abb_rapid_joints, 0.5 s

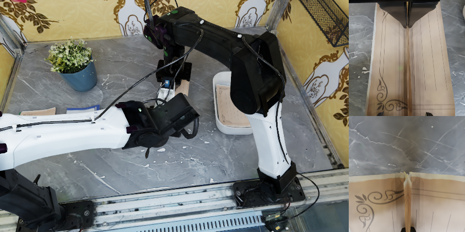R joints 34 124 112 -78 0 48, 345 -66 118, 0 0 -100, -25 -97 0, 2. L joints -69 96 66 -32 -34 -44, 224 -30 144, 68 -17 -72, -27 -96 -3, 36. Camera -115 -13 702, 51 -6 -86, -12 -99 0
T_ROB_R: MoveAbsJ [34.1,124.4,111.6,-77.6,-0.3,48.5], vmax, fine, tool0;
T_ROB_R: g_MoveTo 2.2;
T_ROB_L: MoveAbsJ [-69.4,95.8,66.2,-31.8,-34.4,-44.3], vmax, fine, tool0;
T_ROB_L: g_MoveTo 35.9;

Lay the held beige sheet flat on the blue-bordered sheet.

T_ROB_R: MoveAbsJ [33.8,124.7,112.9,-79.4,-0.7,49.7], vmax, fine, tool0;
T_ROB_R: g_MoveTo 0.0;
T_ROB_L: g_MoveTo 36.2;
